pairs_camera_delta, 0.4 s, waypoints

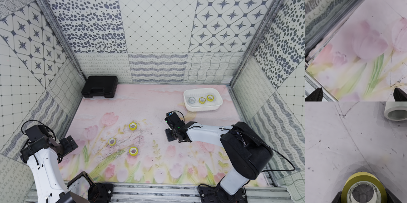R 114 186 847, -12 21 97, 95 -27 17, 45. L -427 239 689, -25 34 91, 75 -53 40, 93. Camera 805, -3 -63 -77

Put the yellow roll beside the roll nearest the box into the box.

R: position x=+60 y=-112 z=-42 rotation rx=-4.0 ry=+3.6 rz=+4.1 grip=-18 | L: position x=+0 y=+0 z=+0 rotation rx=-0.1 ry=+0.1 rz=+0.0
